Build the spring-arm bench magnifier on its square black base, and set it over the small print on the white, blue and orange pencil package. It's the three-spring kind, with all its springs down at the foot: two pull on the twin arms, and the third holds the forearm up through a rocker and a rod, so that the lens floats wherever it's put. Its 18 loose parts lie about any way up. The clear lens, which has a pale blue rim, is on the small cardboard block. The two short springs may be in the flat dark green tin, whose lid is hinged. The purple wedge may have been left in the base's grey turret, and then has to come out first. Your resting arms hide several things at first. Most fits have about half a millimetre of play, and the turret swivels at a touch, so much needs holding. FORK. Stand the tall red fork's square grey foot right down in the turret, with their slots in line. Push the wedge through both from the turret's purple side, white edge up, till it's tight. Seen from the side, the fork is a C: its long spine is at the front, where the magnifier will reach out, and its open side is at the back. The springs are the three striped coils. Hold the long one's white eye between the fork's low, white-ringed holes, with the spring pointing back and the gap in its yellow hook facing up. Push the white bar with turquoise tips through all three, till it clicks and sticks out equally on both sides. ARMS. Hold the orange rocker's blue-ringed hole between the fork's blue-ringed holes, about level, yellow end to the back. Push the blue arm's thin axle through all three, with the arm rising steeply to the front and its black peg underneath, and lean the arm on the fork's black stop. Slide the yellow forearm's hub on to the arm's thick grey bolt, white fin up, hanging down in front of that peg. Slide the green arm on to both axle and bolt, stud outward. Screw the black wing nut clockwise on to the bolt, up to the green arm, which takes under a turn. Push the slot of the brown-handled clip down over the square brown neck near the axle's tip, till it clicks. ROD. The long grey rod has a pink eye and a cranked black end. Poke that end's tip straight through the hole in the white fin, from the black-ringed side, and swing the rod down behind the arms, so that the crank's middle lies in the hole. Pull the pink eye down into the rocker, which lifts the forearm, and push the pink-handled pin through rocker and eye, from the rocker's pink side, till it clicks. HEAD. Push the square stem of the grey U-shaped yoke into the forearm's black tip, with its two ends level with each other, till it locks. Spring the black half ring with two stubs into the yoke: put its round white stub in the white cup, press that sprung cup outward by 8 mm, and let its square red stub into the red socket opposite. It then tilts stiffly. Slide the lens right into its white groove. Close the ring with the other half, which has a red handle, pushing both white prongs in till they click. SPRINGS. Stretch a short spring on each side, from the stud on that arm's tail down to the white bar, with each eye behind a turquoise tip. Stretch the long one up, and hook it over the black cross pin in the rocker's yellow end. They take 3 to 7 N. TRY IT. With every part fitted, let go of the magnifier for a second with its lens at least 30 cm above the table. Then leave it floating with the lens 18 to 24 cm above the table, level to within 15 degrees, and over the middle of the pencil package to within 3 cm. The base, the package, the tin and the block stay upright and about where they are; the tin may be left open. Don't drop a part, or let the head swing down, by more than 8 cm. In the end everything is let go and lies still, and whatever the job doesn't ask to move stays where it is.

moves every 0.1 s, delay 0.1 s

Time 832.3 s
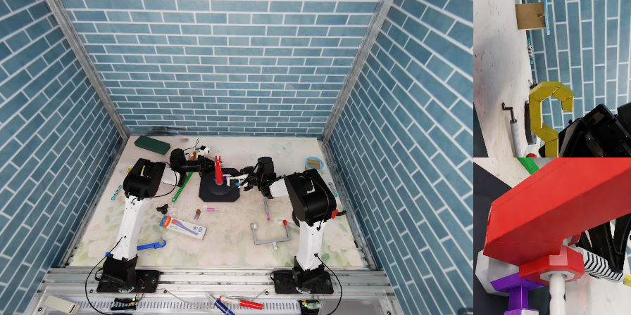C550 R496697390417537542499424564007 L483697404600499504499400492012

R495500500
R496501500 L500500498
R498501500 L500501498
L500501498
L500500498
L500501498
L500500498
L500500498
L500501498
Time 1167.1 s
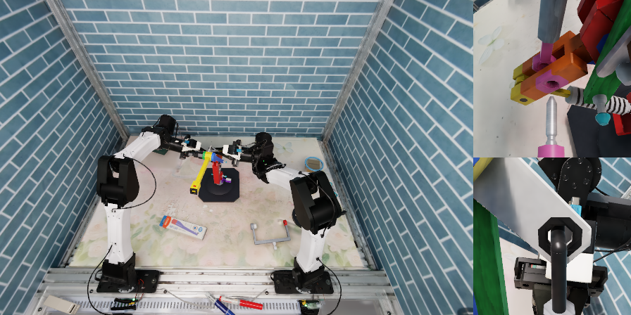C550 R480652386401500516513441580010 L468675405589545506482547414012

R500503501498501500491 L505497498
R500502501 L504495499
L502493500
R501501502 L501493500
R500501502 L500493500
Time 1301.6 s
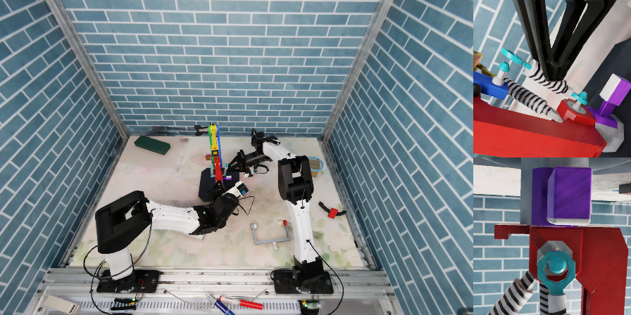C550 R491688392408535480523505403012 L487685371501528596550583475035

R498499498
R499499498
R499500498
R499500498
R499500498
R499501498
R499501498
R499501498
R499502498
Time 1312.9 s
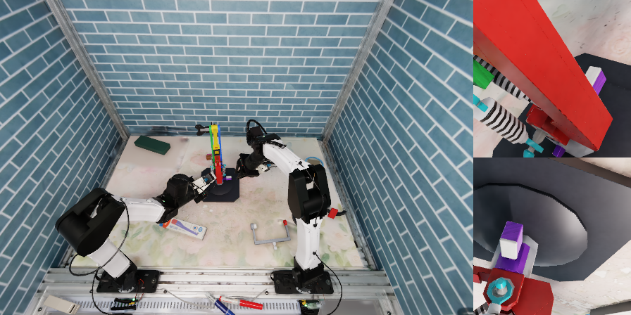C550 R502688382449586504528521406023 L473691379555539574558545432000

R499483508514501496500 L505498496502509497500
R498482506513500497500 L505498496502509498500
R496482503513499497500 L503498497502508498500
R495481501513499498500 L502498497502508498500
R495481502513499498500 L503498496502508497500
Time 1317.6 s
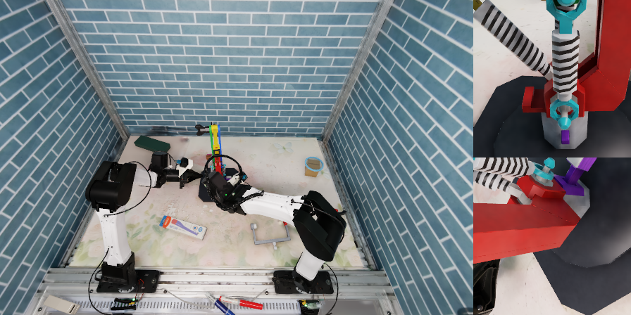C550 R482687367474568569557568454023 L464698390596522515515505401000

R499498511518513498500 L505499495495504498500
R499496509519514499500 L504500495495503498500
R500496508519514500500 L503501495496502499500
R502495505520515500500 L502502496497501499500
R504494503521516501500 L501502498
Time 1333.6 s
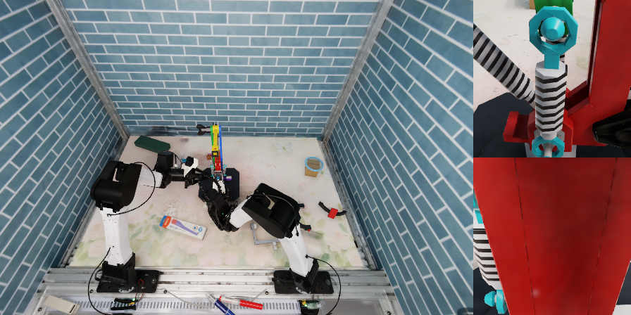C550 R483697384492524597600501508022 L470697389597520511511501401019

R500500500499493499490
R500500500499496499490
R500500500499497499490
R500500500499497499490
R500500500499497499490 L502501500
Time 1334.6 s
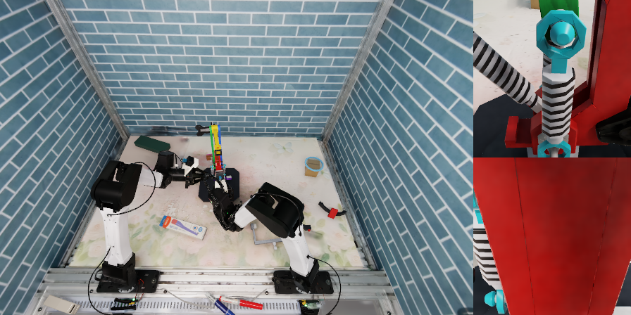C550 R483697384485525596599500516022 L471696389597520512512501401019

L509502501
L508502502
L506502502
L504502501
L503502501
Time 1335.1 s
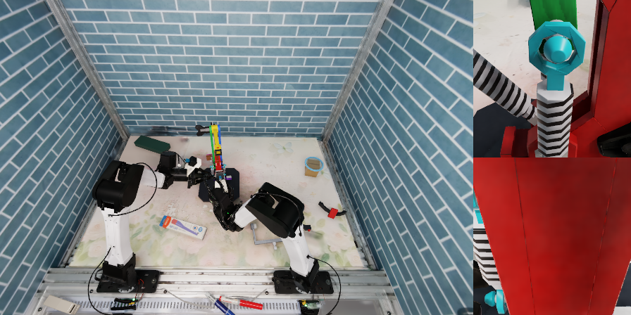C550 R483697384485525596599500516022 L473697389597521513513501401019

L503502501
L502503501
L502503500
hold
hold
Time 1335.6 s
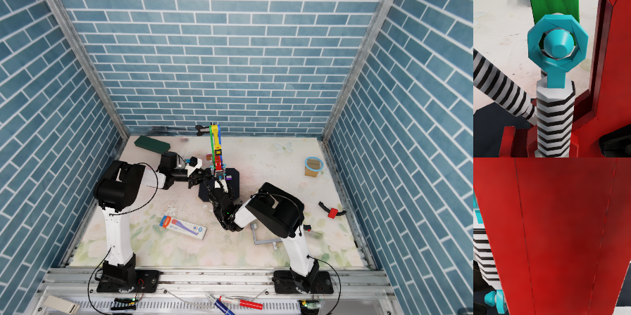C550 R483697384485525596599500516022 L473697389597521513513501401019

hold
hold
L500499500500499500481
L500499500500500500481
L500500500500500500493
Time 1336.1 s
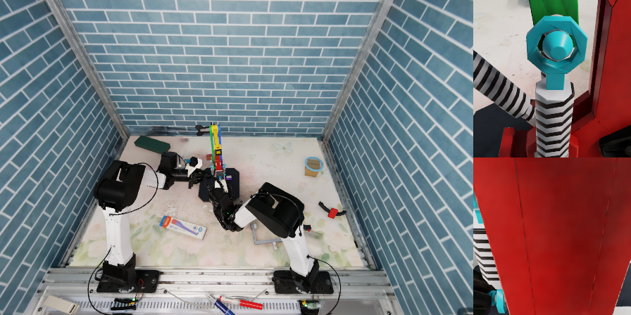C550 R483697384485525596599500516022 L474697389597521513513501401007

L500500501500500500494
L500500501500500500494
L500500500500500500494
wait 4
L500500501
L501500501
L502500501
L502500501
L503500501
L504499501
L504500501
L505500501
L505499501
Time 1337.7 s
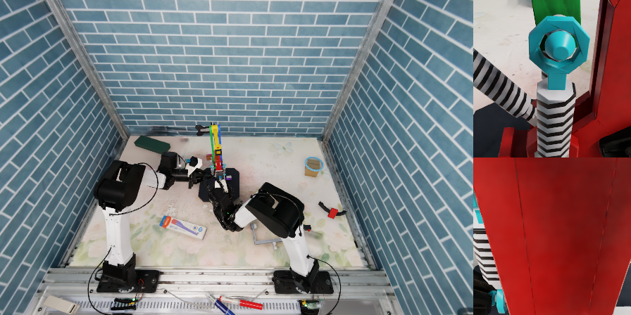C550 R483697384485525596599500516022 L474697389597521513513500401007

L505499502
L505499501
L505499501
L505499501
L505499501
L504499502
L504499501
L504499502
L504499502
L503499501
L501499501
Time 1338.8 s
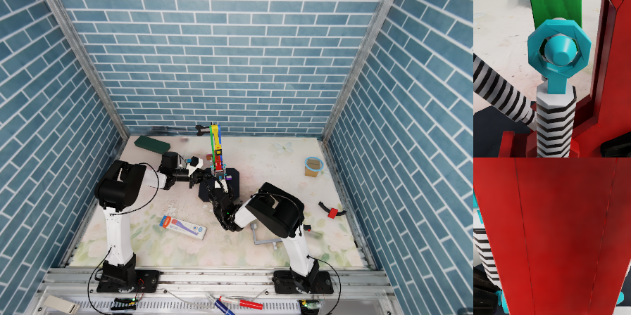C550 R483697384485525596599500516022 L474697390597521513513501401007

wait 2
L499499501
L498500501
L498499501
L497500501
L497499501
L497500501
L497499501
L497499501
L497500501
L498500501
L498500501
L498500501
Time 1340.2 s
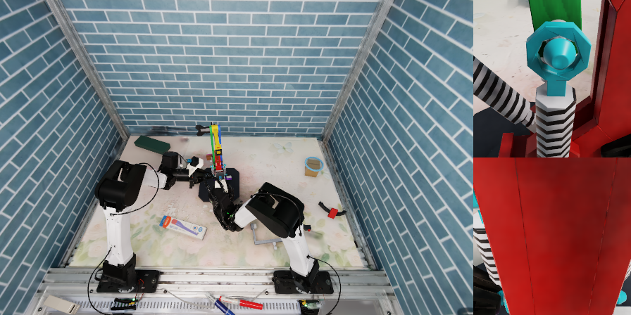C550 R483697384485525596599500516022 L475697390597521513513501401007

L498499501
L498500501
L498500501
L498500500
L498500501
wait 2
R500500500500500500514
R500500500500500500514
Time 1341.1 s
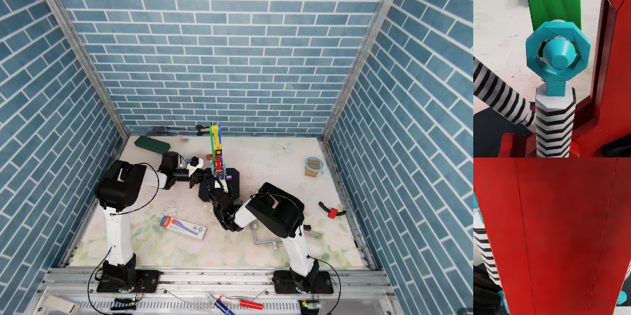C550 R484698384485526595599500516023 L475697390597521512512501401007

R500499500501500501511
R497493501503499504500
R496491502503499505500
R496490502503499505500
R497488493503499504500
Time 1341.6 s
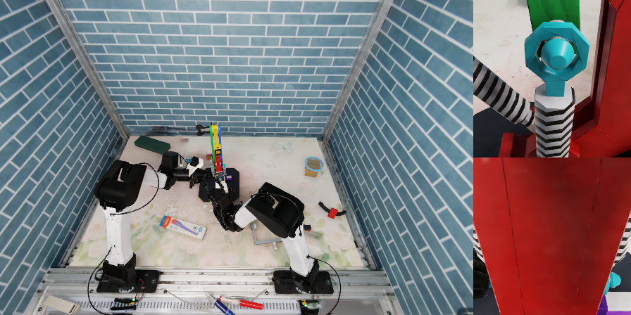C550 R485700383486528595599497515034 L475697390597521512512501401007

R498488483502499504500
R502488476502499503500
R502483472502500503500
R501483482502501504500
R502485485502502504500
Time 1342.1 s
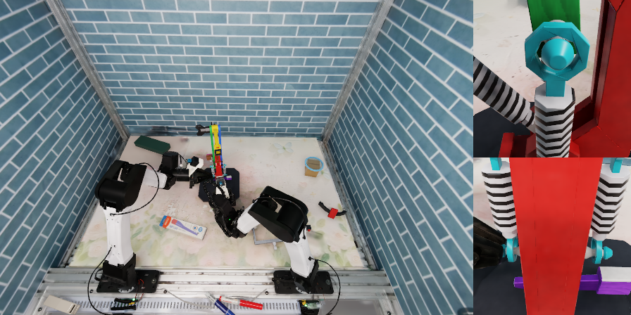C550 R485698376484527595598497517034 L475697390597521512512501401007

R503489485501502503500
R504493483
R502493487
R503493490
R504495491
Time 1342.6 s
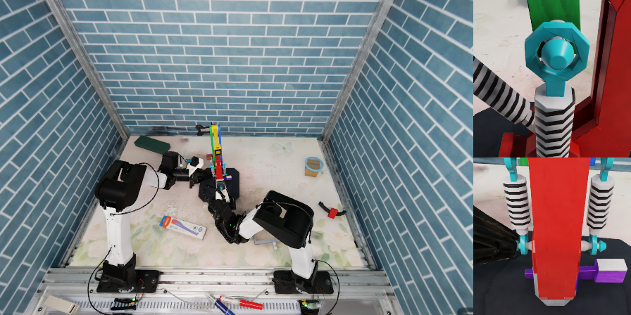C550 R485695371484525596599499517034 L475697390597521512512501401007

R504496489
R502495489
R502496489
R503496489
R503497492
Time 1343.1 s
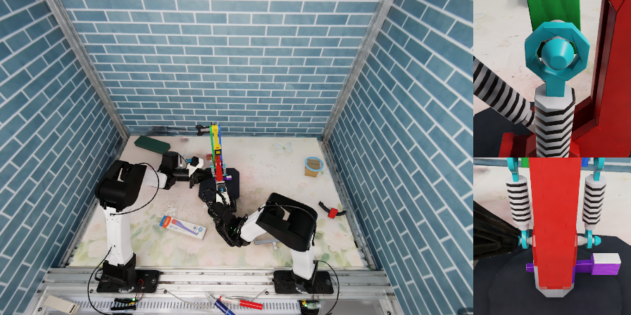C550 R486694368484525596599500516034 L475697390597521512512501401007

R503498495
R502498497
R502499498
R501499498
R501499498
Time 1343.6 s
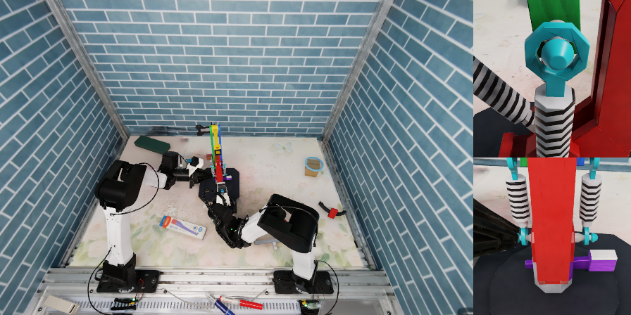C550 R486693367485525596599500516034 L475697390597521512512501401007

R501499498
hold
hold
hold
hold
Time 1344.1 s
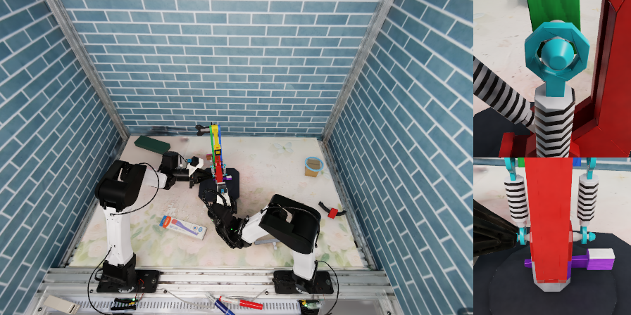C550 R487693366485525596599500515034 L475697390597521512512501401007

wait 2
L500500499
L499500499
hold
L499500498
L498500498
L498500498
L498500498
L498500498
L498500498
L498500498
L498500498
L498500498
L498500498
L499500498
L499500498
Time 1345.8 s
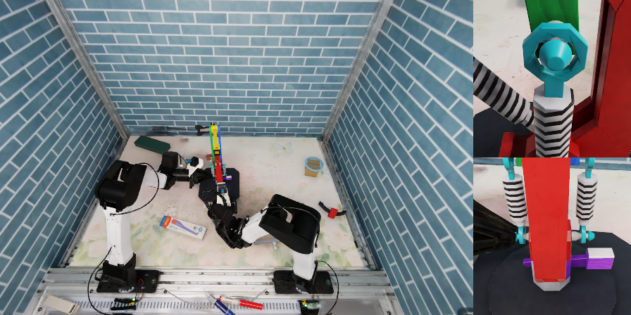C550 R487693366485525596599500515034 L475697390597521513512502401007

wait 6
L499500499499499500494
hold
L499500498
hold
hold
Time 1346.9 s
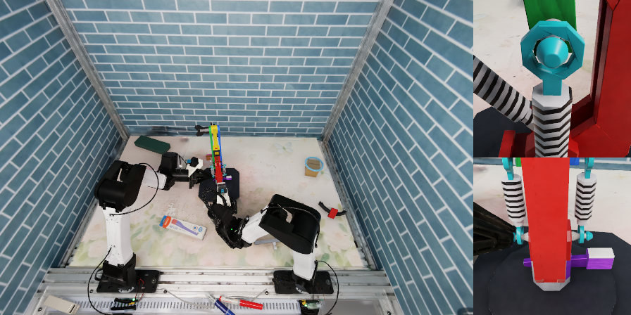C550 R487693366485525596599500515034 L474697390597521513513503401007

hold
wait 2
L499500499499500500514
L499500499498500500514
L499500499499500500512
L502495504
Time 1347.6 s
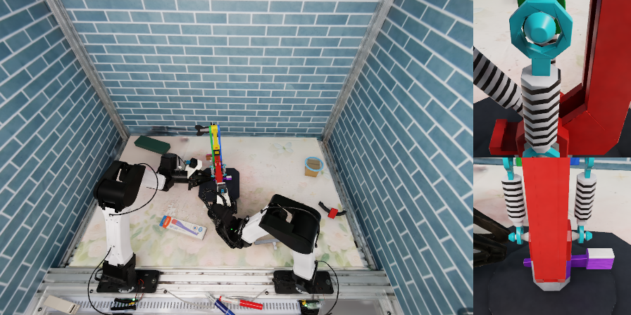C550 R487693366485525596599500515034 L473699388597521513513499401019

L504493505504500500500
L504494505504500500500
L503494506504500500500
L502494506504499500500
L501495506503499500500
L501497504
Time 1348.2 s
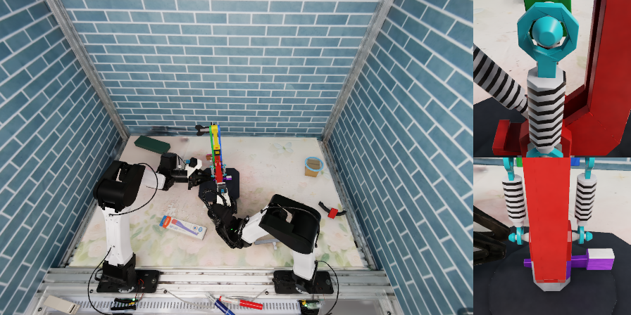C550 R487693366485525596599500515034 L473698389597521513513499401019

L501498503
L501499503
hold
hold
hold
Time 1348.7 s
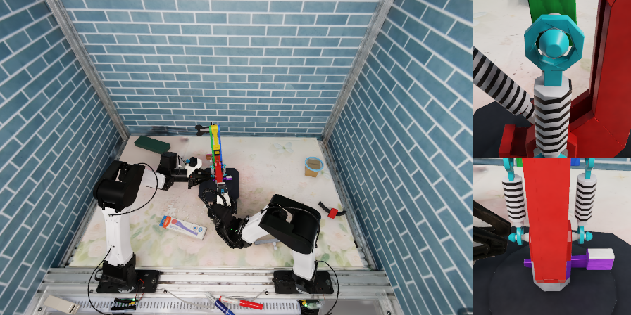C550 R487693366485525596599500515034 L473697389597521514514501401019

hold
hold
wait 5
R500504499497497494500 L495499499
R500508499495495487500 L490498498
R500512498493493482500 L485497497
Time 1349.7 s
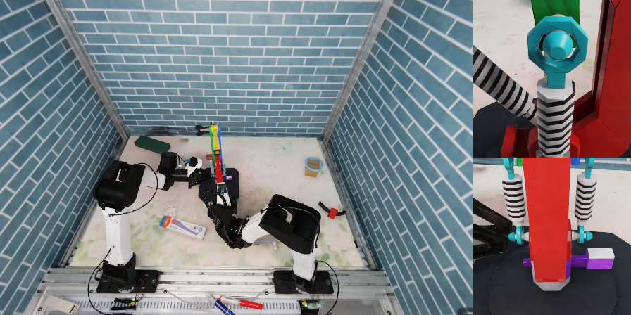C550 R487693366485526595599499516034 L473697390597521514514501401019

R499513499492491479500 L483498495
R498510499491490477500 L475498493
R497505501491489477500 L470499489497502499500
R498500501491488478500 L477502488497503499500
R500499501490488478500 L486504487496503499500
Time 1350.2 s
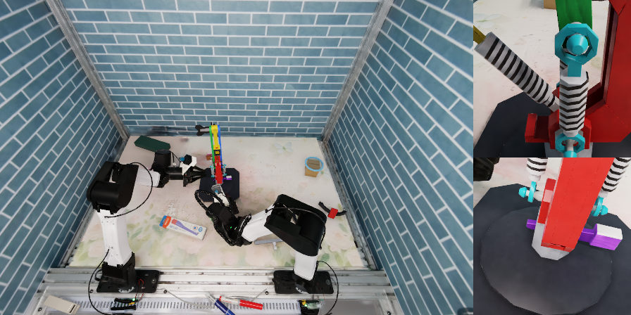C550 R487697364483538591594477527034 L467694391596521517516504401019

R503501498489488478500 L495507486496504499500
R504502497489488478500 L497506487496503499500
R506503494489487479500 L498505488496503499500
R507503493488487479500 L498505488496503499500
R507501493489489482500 L498505486502503501516
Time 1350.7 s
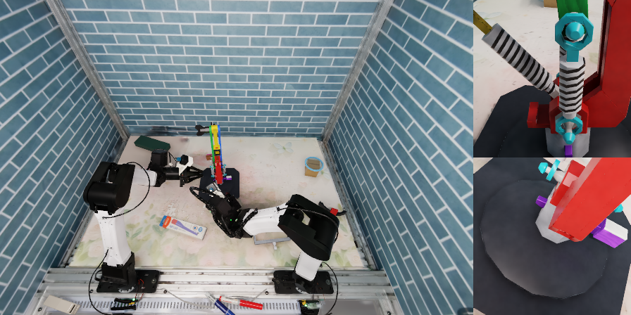C550 R489697363483552584581460542034 L464694390596521516515504401019

R505499494491490486500 L498503486508503503516
R505499494492492488500 L497500487514502505509
R506499495492492489500 L497499490518502506500
R508498493490491487500 L496500486521501507500
R512497490488488484500 L494503483522500509500
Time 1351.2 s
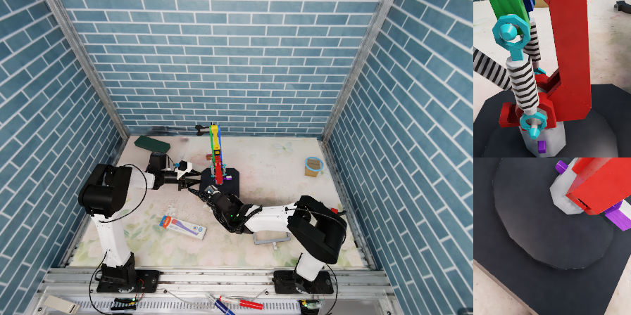C550 R492698361484563576569452554034 L464694384596522514511516402035

R515495485486486482500 L493505482523499511500
R519495482485485481500 L493504486525498512500
R522495478483484480500 L496507490524496515500
R525495475482483480500 L500512493522494517500
R528494471481483480500 L509513497522494519500
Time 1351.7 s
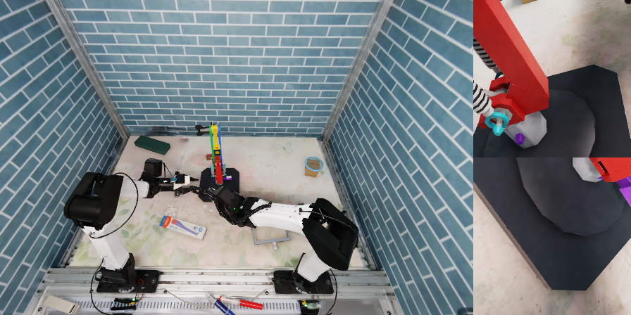C550 R497696356487575564550449570034 L462694375594529520506541409035

R530493468480483481500 L516513499521494520500
R533492464479482481500 L518510501522494520500
R535491461478482482500 L518509502522493520500
R537489458477482483500 L515506503522492519500
R538487456476483484500 L513504504522491518500
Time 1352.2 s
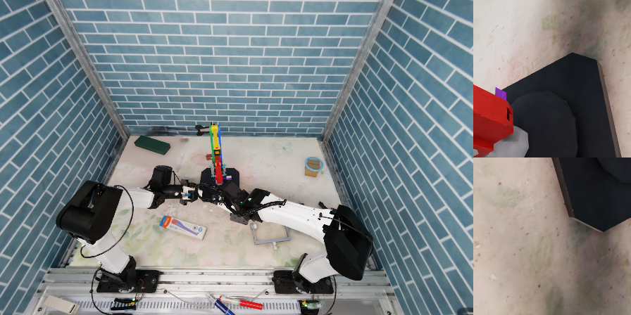C550 R506692346492588546526457587034 L470697368586542527494562422035

R530491464480487487500 L506502507518491513500
R531490462480487488500 L504500508518491512500
R532489459480487488500 L504498507518491511500
R531488462481489490500 L505497506517492510500
R531484460481489491500 L506493504518493510500
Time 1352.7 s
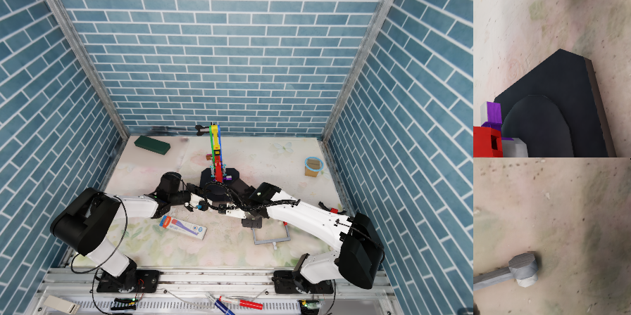C550 R516687336497596529507472596034 L475698364578549538485574435035

R533483458479488491500 L504492505519492509500
R533484458479489491500 L503491504519492509500
R531479460482490494500 L503489502521491509500
R529475462484491496500 L503486501523490510500
R522480470487494497500 L502482498525489510500
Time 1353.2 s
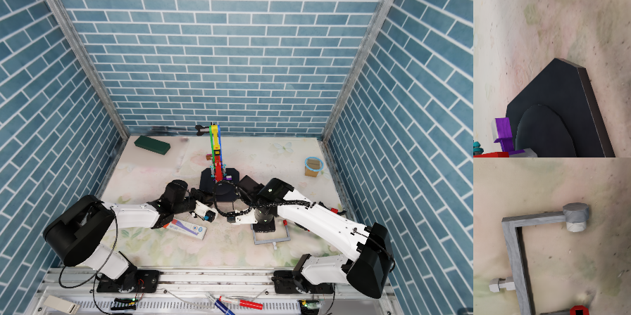C550 R524681326500599515494485599034 L479697359572551548475583450035

R516488477489496497500 L501478497527488510500
R512496482490497496500 L496475497528486509500
R509498485491498496500 L493473497528485508500
R508498487492499497500 L488471496528483507500
R507498488492500497500 L485468494528482506500
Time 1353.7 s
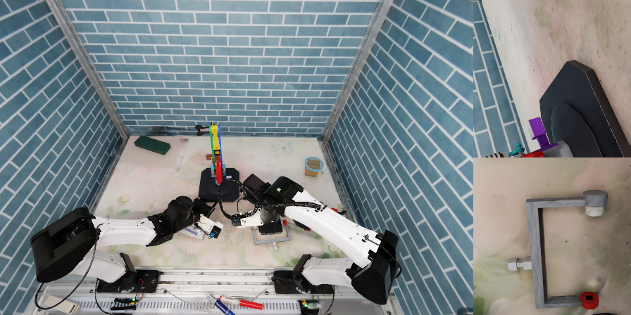C550 R527677322499599510490490599034 L481692350562543565463590476035

R506498490493500498500 L482468493527482504500
R505499492495500498500 L480469494524482502500
R504500494497500498500 L479472498520482501500
R502501497 L484476498515485498500
L488480498512489497500
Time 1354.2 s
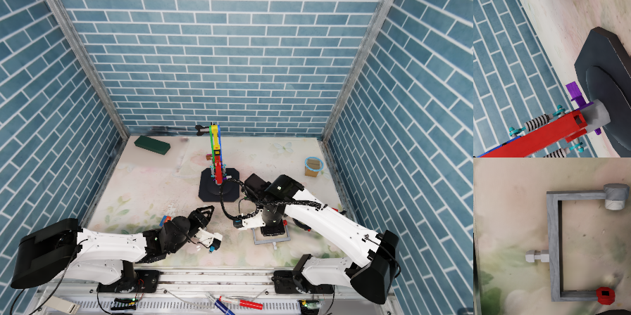C550 R529676320501600505490495599034 L478686342555531578457590495035

L491485498508492496500
L492487499507493496500
L494487498506494495500
L495488498505494495500
L496489497504495494500
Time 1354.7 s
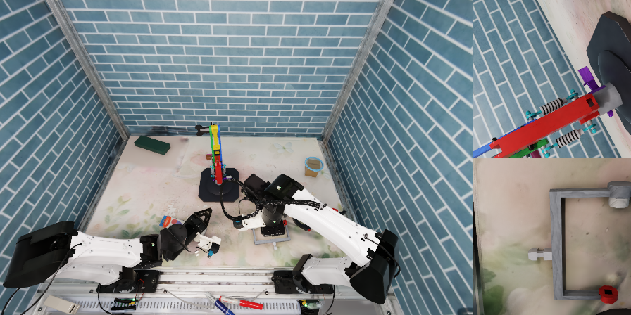C550 R529677319502600504490496599034 L477683339553526581455589501035

L496489498504495494500
L495490500503495495500
L495491503503494495500
L496491505503494495500
L496493505502494495500
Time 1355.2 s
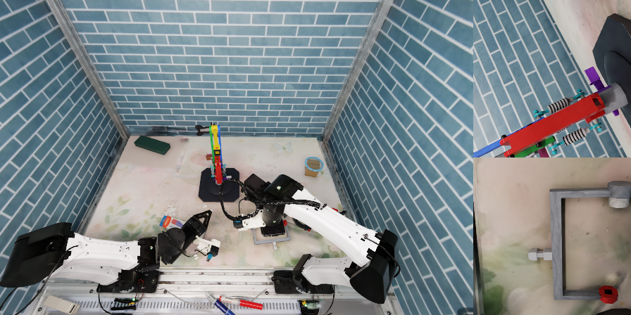C550 R529677319502600504490496599034 L477682337554523581456590503035

L496494505502494495500
L496494505502494495500
L497495504501495496500
L498497503501497497500
L499497502500498497500
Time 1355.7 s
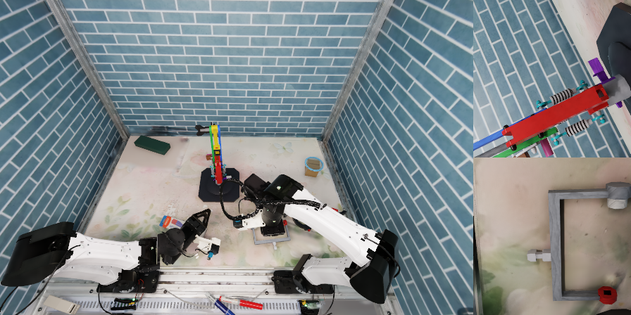C550 R528677320501600504490496599034 L476681338551521583458591504035

hold
hold
hold
hold
hold
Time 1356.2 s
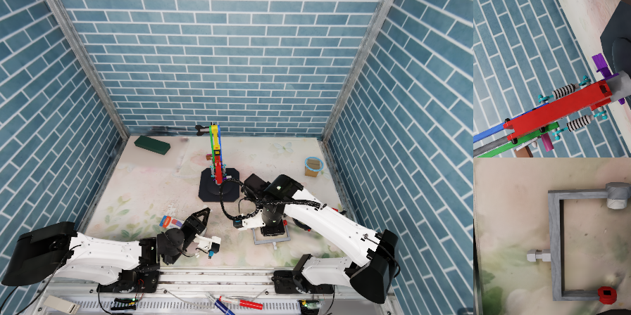C550 R528677320501600505490496599034 L476680338550519584460592503035

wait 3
R495510505502499502500
R490521511504499504500
R486531515505499505500
R484536518506499506500
R488540515505498505500
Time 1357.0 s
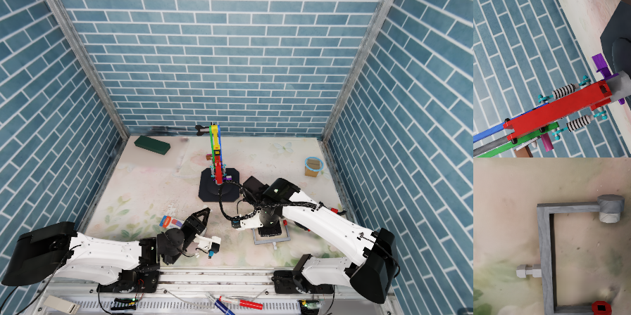C550 R526682322499600507491493599034 L476680338550519584460592503035

R492544511504498503500
R497540507502498501500
R502539501500498500500
R507539497499499499500
R508532495
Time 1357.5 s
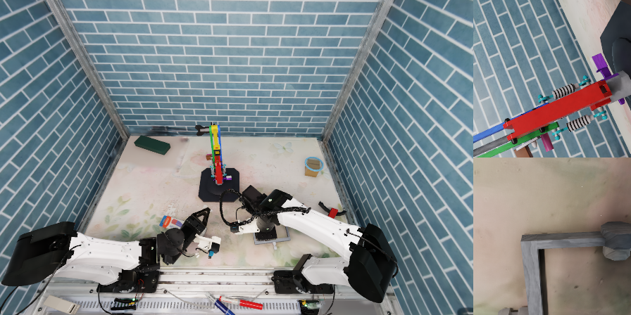C550 R526697324498600509491491599035 L476680338550519584460592503035

R506525496499499498500
R502519499
R503520499
R505521498
R505520497
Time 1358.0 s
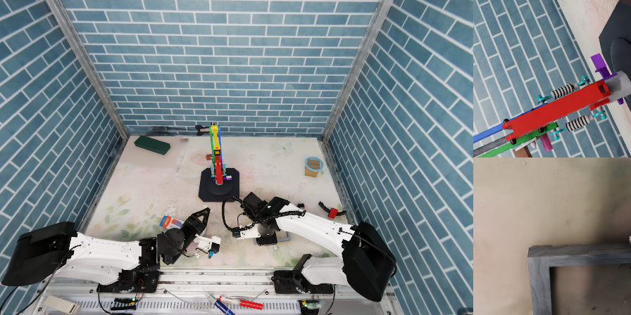C550 R527705323499600509491491599035 L476680338550520584460592503035

R504519498
R504519498
R504519498
R504519498
R503517498
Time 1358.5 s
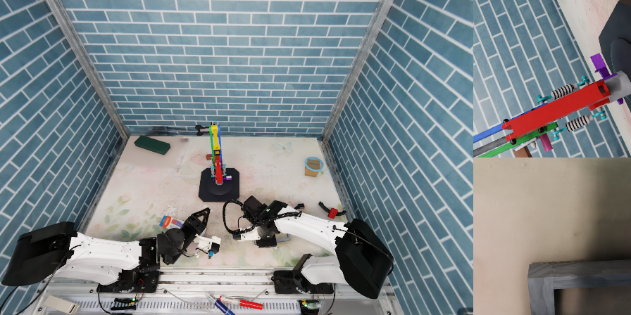C550 R528710323499600509491491599035 L476680338550520584460591503035

R503515498
R505514497
R507514495498498498500
R509514494497498497500
R508512494497498497500
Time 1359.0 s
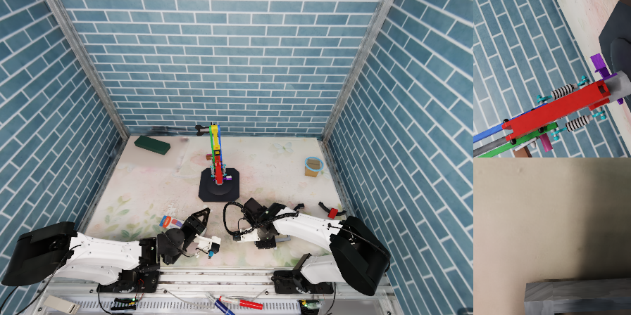C550 R528714323498600509491491599035 L476680338550520584460591503035

R507510494497498498500
R506508494498499498500
R506507494498499498500
R506507493498499498500
R506507493498499498500
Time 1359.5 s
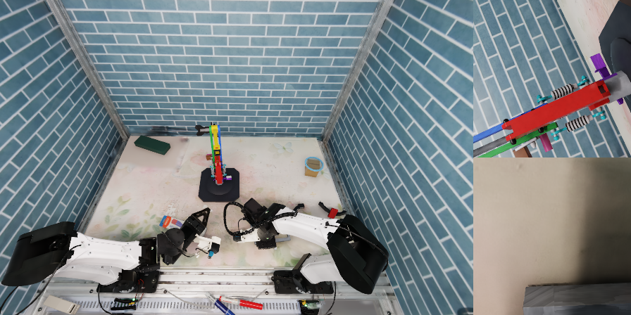C550 R528715323499600509490491599035 L476680338550520584460591503035

R505506494498499498500
R503503497
hold
hold
hold
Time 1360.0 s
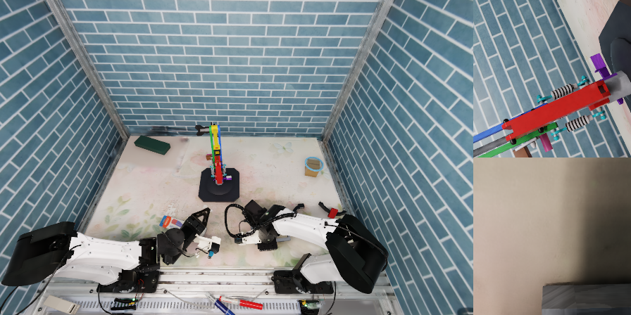C550 R529716322501600507490493599035 L476680338550520584460591503035

hold
R500500500500500500465
R500500500500500500465
R500500500500500500485
R500500500500500500490
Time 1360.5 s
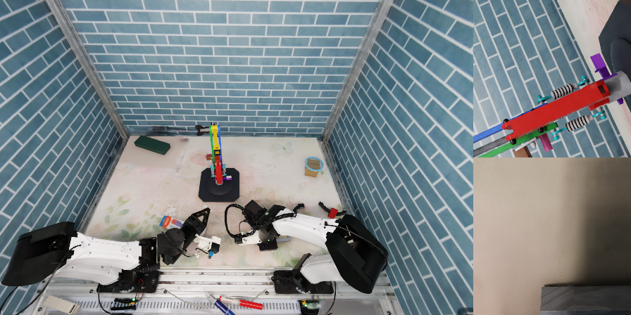C550 R529716322501600507489493599011 L476680338550520584460591503035

R500500500500500500490
R500500500500500500490
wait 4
R500491500
R500481500
R499466500
R497453502
R498461502
R500475500498506501490
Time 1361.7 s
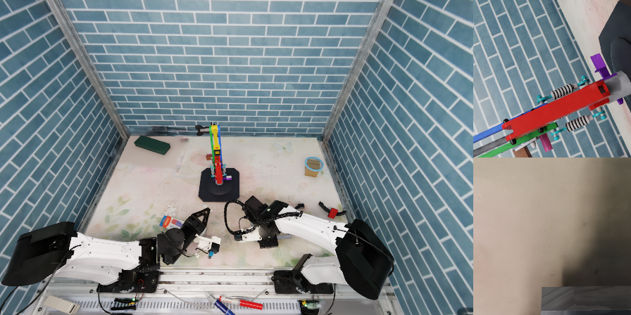C550 R529708323499600508489492599011 L476680338550520584460591503035

R501489498496511501490
R497491501496515503490
R492490504497518505490
R489488508497521506490
R488488511496524507490
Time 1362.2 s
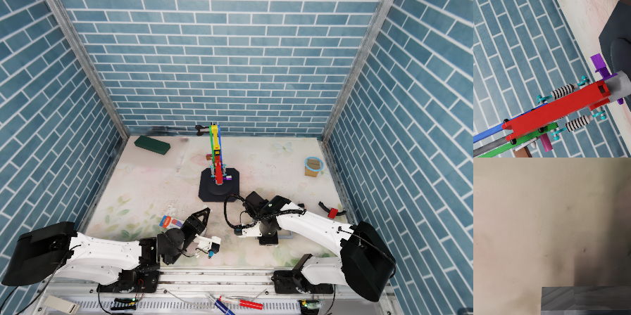C550 R529705323500600505501495600011 L476680338550520584460591503035

R487487514496526508490
R487487514496527508490
R486487514496527508490
R486487514496527508490
R487487515495527508490
